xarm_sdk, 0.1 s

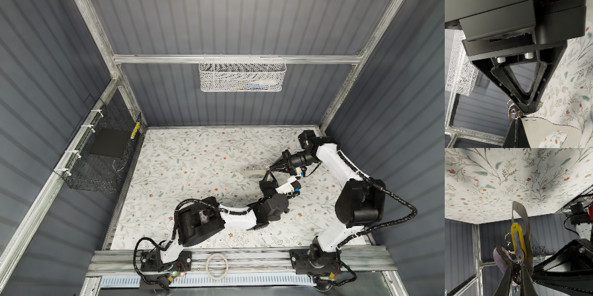R 322 -150 192, -1 82 -57, -99 8 13, 9. L 296 -126 198, 99 -10 -3, -7 -38 -92, 2. Camera -104 78 900, 61 -1 -79, -2 -100 0
right.set_servo_cartesian([322.3, -149.7, 192.2, 167.0, 54.4, -105.3])
right.set_gripper_position(84)
left.set_servo_cartesian([295.7, -126.2, 198.5, -91.9, -22.7, -95.0])
left.set_gripper_position(14)

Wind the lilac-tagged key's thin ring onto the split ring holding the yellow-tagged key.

right.set_servo_cartesian([320.1, -150.8, 198.4, 170.2, 55.3, -102.6])
right.set_gripper_position(78)
left.set_servo_cartesian([294.9, -125.1, 188.1, -92.2, -22.6, -94.4])
left.set_gripper_position(0)
